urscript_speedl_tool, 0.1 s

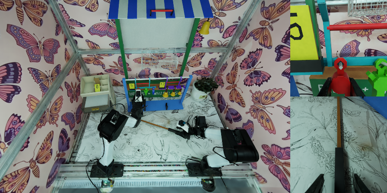R 237 863 368, -76 59 28, 35 0 94, 42. L -55 696 602, -5 -12 99, 100 2 5, 24. Camera 903, -1 78 63, 100 1 0

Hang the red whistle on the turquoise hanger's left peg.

speedl(in_tool([0.000, 0.000, 0.000, 0.00, 0.00, 0.00]), a=5) # right
rq_move(135) # right
speedl(in_tool([0.000, 0.000, 0.000, 0.00, 0.00, 0.00]), a=5) # left
rq_move(201) # left
